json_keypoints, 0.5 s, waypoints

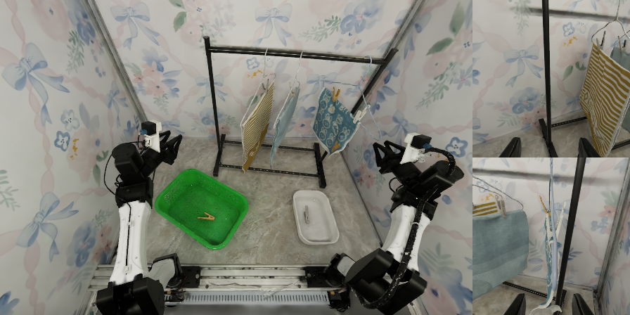R 333 -430 405, 98 20 2, 20 -98 3, 37. L 361 286 413, 90 -43 -1, -43 -90 1, 43. Camera -119 76 893, 63 -1 -78, 0 -100 1
{"right": {"points": [215.2, -454.5, 402.6, 327.0, -402.4, 404.0, 338.5, -457.8, 405.6]}, "left": {"points": [252.9, 337.5, 414.3, 347.6, 257.2, 413.8, 374.8, 314.4, 413.0]}}

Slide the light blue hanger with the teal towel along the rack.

{"right": {"points": [253.9, -449.3, 403.9, 366.7, -399.7, 404.7, 376.9, -454.5, 407.6]}, "left": {"points": [252.9, 337.6, 414.3, 347.4, 257.0, 413.7, 375.0, 314.7, 412.9]}}
